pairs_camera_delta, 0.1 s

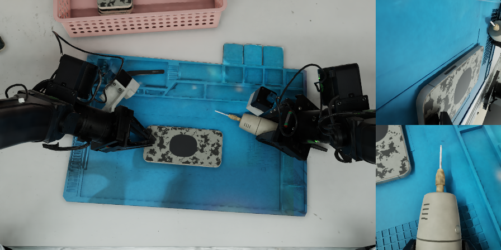R 148 7 883, -61 3 79, 37 -88 31, 35. L -76 29 875, 80 27 54, 60 -20 -78, 0. Camera 859, 0 -32 -95

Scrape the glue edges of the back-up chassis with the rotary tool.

R: position x=+0 y=-1 z=-3 grip=-35 | L: position x=-4 y=+2 z=+4 rotation rx=-0.5 ry=-1.6 rz=+0.0
